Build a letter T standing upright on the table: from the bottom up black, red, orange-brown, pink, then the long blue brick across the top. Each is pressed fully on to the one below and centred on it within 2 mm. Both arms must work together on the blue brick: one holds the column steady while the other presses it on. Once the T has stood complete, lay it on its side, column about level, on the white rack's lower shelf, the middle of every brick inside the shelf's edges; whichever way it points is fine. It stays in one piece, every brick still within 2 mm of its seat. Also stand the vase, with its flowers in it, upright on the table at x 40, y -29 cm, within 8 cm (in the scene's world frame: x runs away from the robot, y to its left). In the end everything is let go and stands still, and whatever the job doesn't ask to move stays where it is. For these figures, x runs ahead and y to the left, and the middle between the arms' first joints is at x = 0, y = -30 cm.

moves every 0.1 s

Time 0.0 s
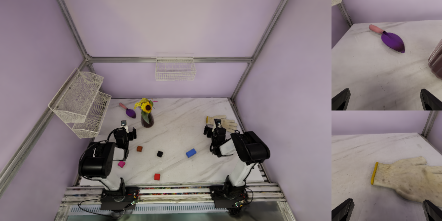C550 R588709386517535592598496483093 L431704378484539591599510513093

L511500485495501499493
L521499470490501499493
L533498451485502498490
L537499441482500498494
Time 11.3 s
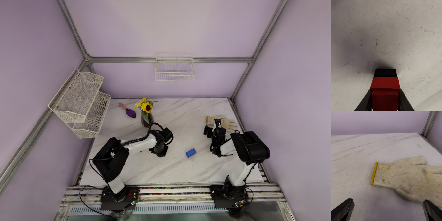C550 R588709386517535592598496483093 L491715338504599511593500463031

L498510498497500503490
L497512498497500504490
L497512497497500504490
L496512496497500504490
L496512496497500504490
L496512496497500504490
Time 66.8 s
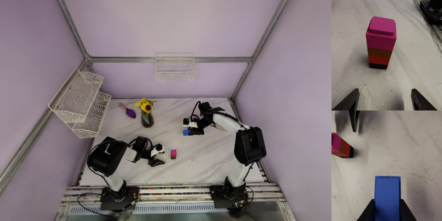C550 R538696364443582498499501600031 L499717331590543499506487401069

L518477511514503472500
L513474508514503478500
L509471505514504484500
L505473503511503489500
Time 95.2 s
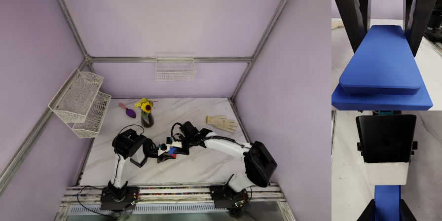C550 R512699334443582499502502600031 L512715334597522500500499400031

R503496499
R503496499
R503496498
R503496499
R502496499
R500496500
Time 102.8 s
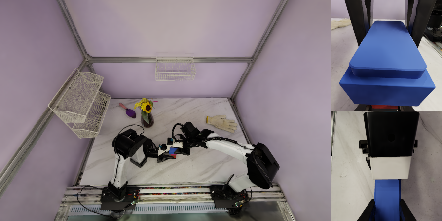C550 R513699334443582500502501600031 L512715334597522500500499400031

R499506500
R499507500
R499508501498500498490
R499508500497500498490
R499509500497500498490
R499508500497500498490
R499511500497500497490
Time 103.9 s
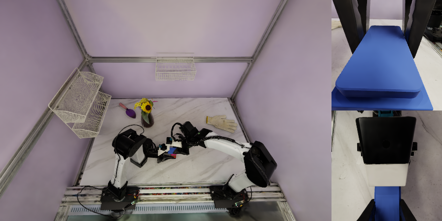C550 R512699334443582499501502600031 L512715334597522500500499400031

R504514498497501495490
R504514498497501495490
R504514498497501495490
R504514498497501495490
R504514498497501495490
R505513498497501495490
R506513498498501495490
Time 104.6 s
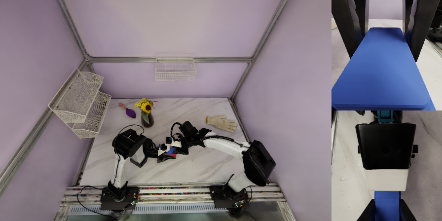C550 R511699334442581498500503600031 L512715334597522500500499400031

R507513498498502495490
R508513498498502495490
R508513498498502494490
R508513498498502494490
R507513498498501495490
R507503498500501497490
R506493499503501499490
R506493499503501499490
R506494499503501499490
R507495499
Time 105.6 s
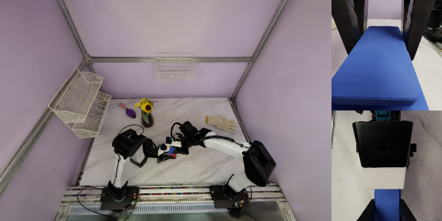C550 R511699335443582499501502600031 L512715334597522500500499400031

R507495498
R506495498
R506495498
R505495498
R505495498
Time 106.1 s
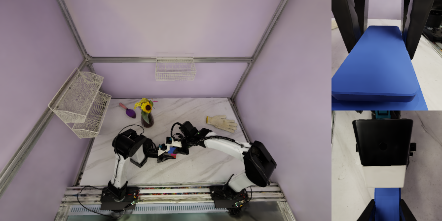C550 R512699335443582500501502600031 L512715334597522500500499400031

R505495498
R504496498
R502496499
R499496500
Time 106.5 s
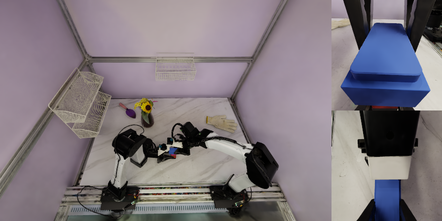C550 R513699334444583500502501600031 L512715334597522500500499400031

R498496500
R497496500
R498496501
R498497501
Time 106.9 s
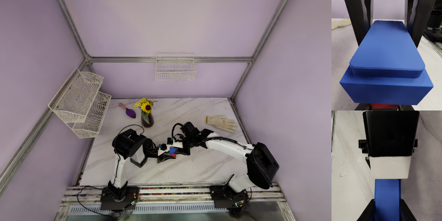C550 R513699334444583500501501600031 L512715334597522500500499400031

R498498501
R498498500
R498498501
R498498501
R498498501
R498498501
R498498501
R498498500
R498499500
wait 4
R500503500498500499490
R500506500
R500507500
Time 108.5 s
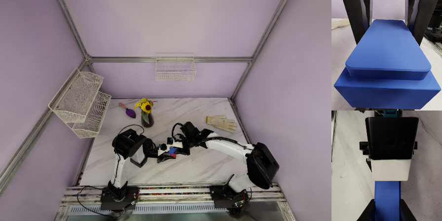C550 R513698334443582500501501600031 L512715334597522500500499400031

R500508500498500498490
R500509500497500497490
R500509499497500497490
R500508500497500497490
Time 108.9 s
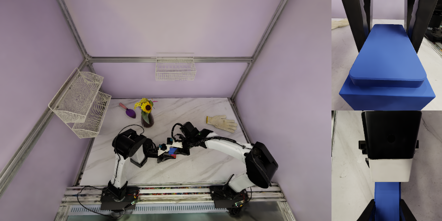C550 R513699334443582499501502600031 L512715334597522500500499400031

R500507500498500498490
R500508500498501497490
R501511499497501497490
R501513500496501496490
R502514500496501496490
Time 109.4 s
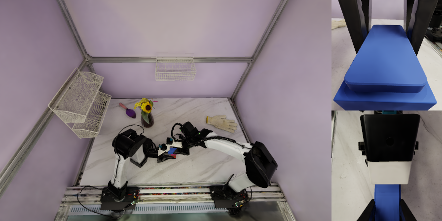C550 R512699334443582499501502600031 L512715334597522500500499400031

R502514499496501496490
R504514498497501495490
R504514498497501495490
R505514499497501495490
R505514499497501495490
R505514499497501495490
R505514498497501495490
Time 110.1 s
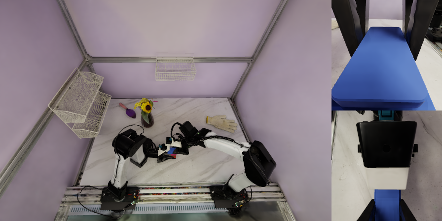C550 R511699334442582498500503600031 L512715334597522500500499400031

R507514498497502495490
R508513498498502495490
R508513498498502494490
R508513498498502494490
R508513498498502494490
R508513498498501495490
R508513498498501495490
R507503498500501497490
R506493498503501499490
R506493498
R507494499
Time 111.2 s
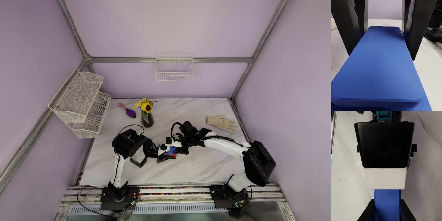C550 R511699335443582499501502600031 L512715334597522500500499400031

R506495498
R506496498
R506495498
R506495498
R506495497
R506495497
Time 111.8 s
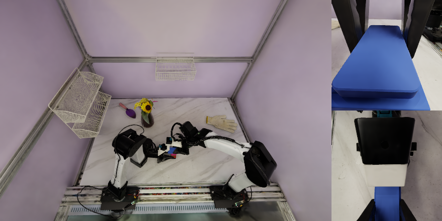C550 R512699335443582499501501600031 L512715334597522500500499400031

R504496498
R501495500
R498496500
R498496501
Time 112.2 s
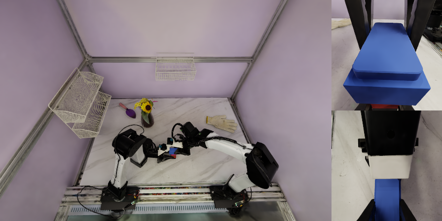C550 R514699334444583500502501600031 L512715334597522500500499400031

R497496501
R498496501
R497497501
R498497501
R498498501
R498498501
R497498501
R497498500
R498498500
R498498501
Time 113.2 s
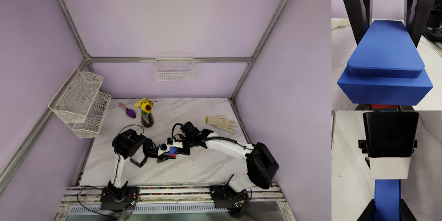C550 R513699334444583500501500600031 L512715334597522500500499400031

hold
hold
hold
hold
R500503500498500500490
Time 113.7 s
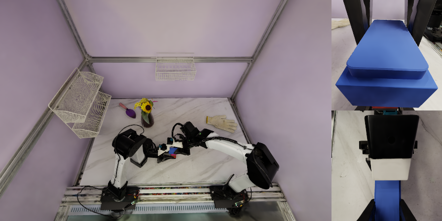C550 R513698334443582500501501600031 L512715334597522500500499400031

R500506500498501499490
R500506500
R500507500
R501509500498500498490
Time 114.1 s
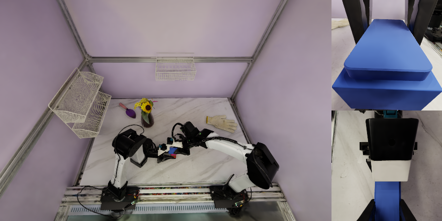C550 R513698334443582500501501600031 L512715334597522500500499400031

R501509500497500497490
R501510499497501497490
R500510499497501497490
R500509499497501497490
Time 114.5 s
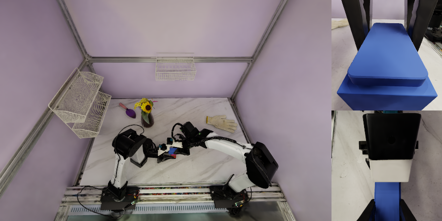C550 R513699334443582499501501600031 L512715334597522500500499400031

R500512500497501497490
R501514500496501496490
R501514500496501496490
R503514500496501495490
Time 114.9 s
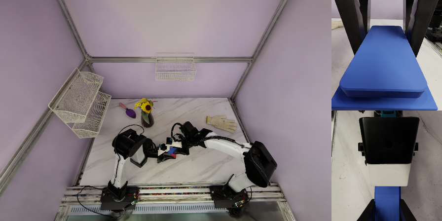C550 R512699334443582499500502600031 L512715334597522500500499400031

R504514499496501495490
R505514499497502495490
R505514498497502495490
R505514498497501495490
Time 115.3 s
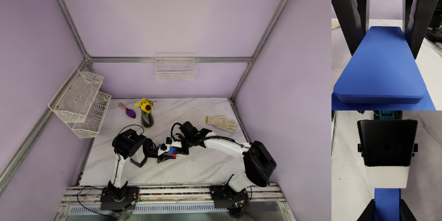C550 R511699334442582498500502600031 L512715334597522500500499400031

R506514498497502495490
R506513498497502495490
R507513498497502495490
R508513498498502495490
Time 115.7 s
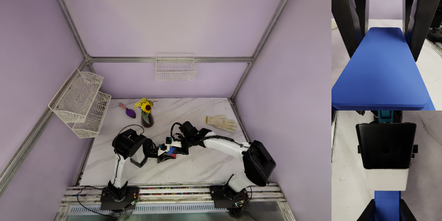C550 R511699334442581498500503600031 L512715334597522500500499400031

R508513498498501494490
R508513498498501494490
R508513498498501494490
R508513498498501494490
R508513498498501494490
R508503499501502497490
R507493499503502499490
R507494499503502499490
R507494499503501499490
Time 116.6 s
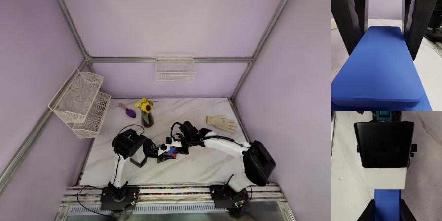C550 R511699335443582498501502600031 L512715334597522500500499400031

R506495499
R506495498
R506495498
R505495497
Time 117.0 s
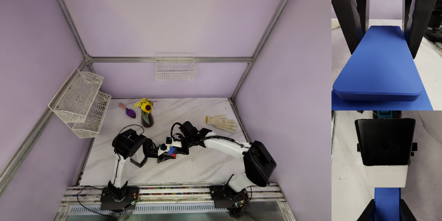C550 R512699335443582499501502600031 L512715334597522500500499400031

R504495498
R504495498
R504495498
R503495498
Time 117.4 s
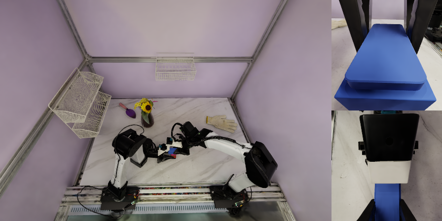C550 R513699334443582499501502600031 L512715334597522500500499400031

R501496499
R500498500
hold
hold
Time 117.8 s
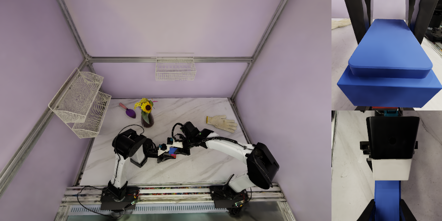C550 R513698334443582500501501600031 L512715334597522500500499400031

hold
hold
R499500501
R500501501
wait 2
R499500502
R499499502
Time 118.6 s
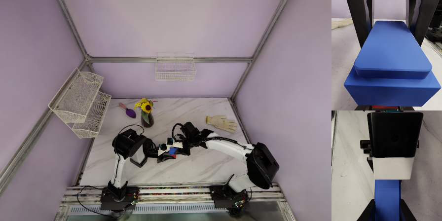C550 R513699334443582500501501600031 L512715334597522500500499400031

R499500502
hold
hold
hold
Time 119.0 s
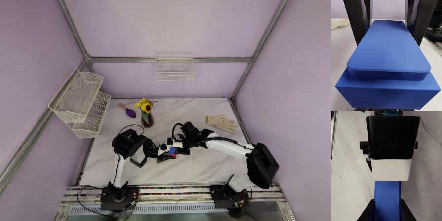C550 R513698334443582500501500600031 L512715334597522500500499400031

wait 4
R500503499498501499490
R500506499498501498490
R500507499497501498490
R500508499497500498490
R500507499497500498490
R500506499
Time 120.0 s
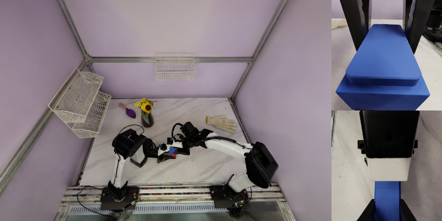C550 R513699334443582500501501600031 L512715334597522500500499400031

R500507498497501498490
R500508498497501498490
R500510498497500497490
R500513497496500496490
R500513497496500496490
R500513497496501496490
R500510498496501497490
R501509498497501497490
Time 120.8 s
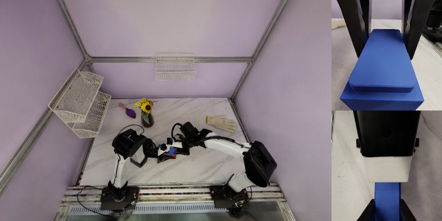C550 R513701334444583499501502600031 L512715334597522500500499400031

R501509498497501497490
R500509497497500497490
R501509498497501497490
R501509499497501497490
R502509499498501497490
R502509499498501497490
R502509499498501497490
R502509499498501497490
R502509499498501497490
R502509499498501497490
R502509499498501497490
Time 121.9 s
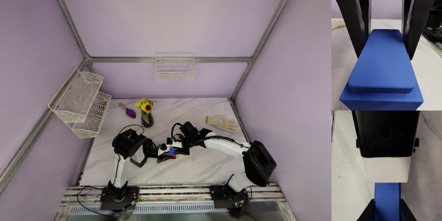C550 R513701334444583498501503600031 L512715334597522500500499400031

R502509499498501497521 L500499500500500500521
R502509499498501497521 L500499500500500500521
R502507499498501498515 L501498500500500499516
R500498499 L503490504505501497500
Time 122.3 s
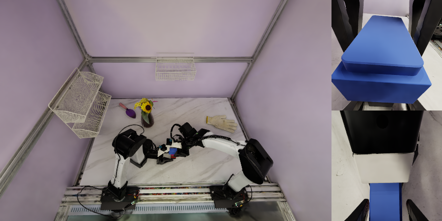C550 R513704334447584496502506600051 L511717333597525499501493400051

R500494500 L503490504505501497500
R500494500 L503490505505501497500
R500484499 L497483504505501498500
R501473500 L490476504505501499500
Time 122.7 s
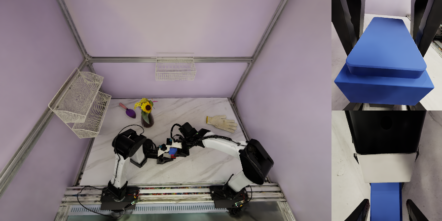C550 R514703334447584496502506600051 L511716334597525499501494400051

R502464500501500501505 L487465502505502501500
R501459502501500501505 L487461499504503503500
R522464502 L494469493500504505500
R544473500 L499479492497504506500
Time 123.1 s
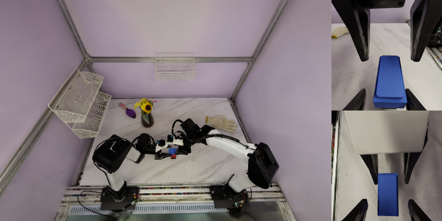C550 R516693335446584498503504600055 L509703336597526501501501400051

R559481499 L501493493496503505500
R562486495499497500500 L500500494497502504500
R550493488497494500500 L500501496
R539496486496493500500 L500498498
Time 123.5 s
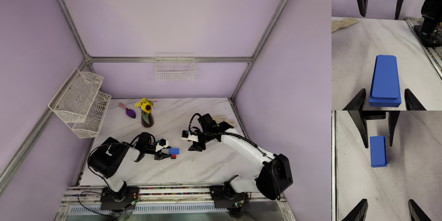C550 R534688338446584503508502600055 L508703334595530498500495400051

R520498486496492501500 L501495500
R508499488497493501500 L501493501503501499500
R501498490498494502500 L501493502503501499500
R499498492498496502500 L501494502503500499500
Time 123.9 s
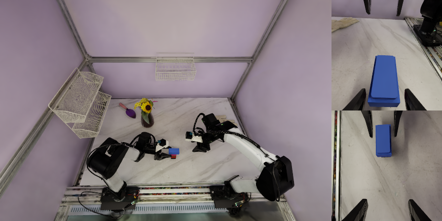C550 R539688336448585499504503600055 L508703334595530498499496400051

R498497494498497503500 L501496501
R498497494498497503500
R498498496499498502500
R499498498
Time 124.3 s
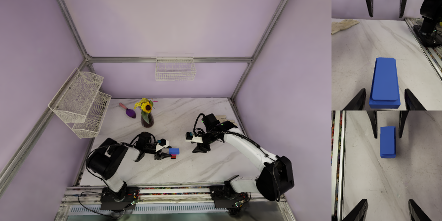C550 R539687334446584497502505600055 L508702334595530498499497400051

hold
hold
hold
hold
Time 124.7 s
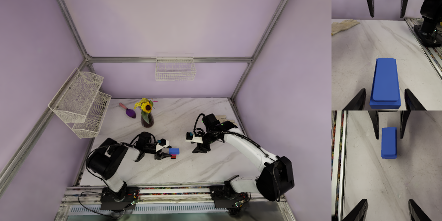C550 R539687334446584496501505600055 L509702334595530499499498400051

hold
hold
hold
L499501499499500500494
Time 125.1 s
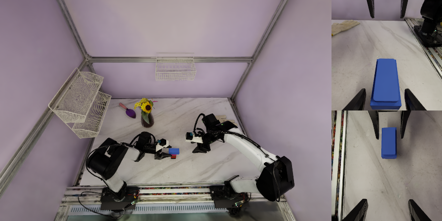C550 R539687334446584496501505600055 L509702335596529499499498400050

L499501499499500500494
L500501499499500500489
L499501499499500500493
hold
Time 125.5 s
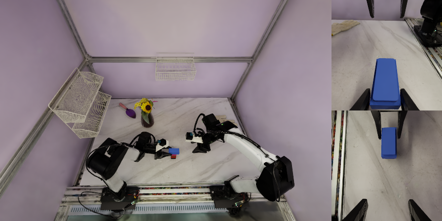C550 R539687334446584496501505600056 L509702334596529499499498400039

hold
hold
hold
L500500500500501500478
L500500500500501500478
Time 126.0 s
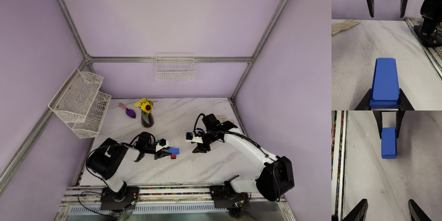C550 R539687334446584496501505600056 L509702334596529499499498400032

L500500500500501500487
L501500499500501500487
L501500499500501500487
L501494499
L500488500
L500479500
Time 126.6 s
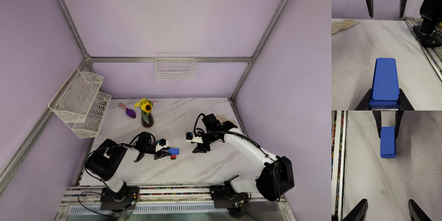C550 R539687334446584496501505600056 L508701334595530498499497400031

L501470502
L493462503499492504490
L484460504496484509490
L470457504493474515490
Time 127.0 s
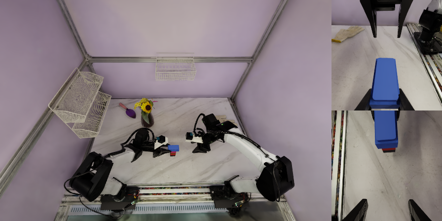C550 R539687334446584496501505600056 L506686333595531506506501400031

L459459507490468519490
L450469509487463523490
L443480510484461526490
L439493511482460528490
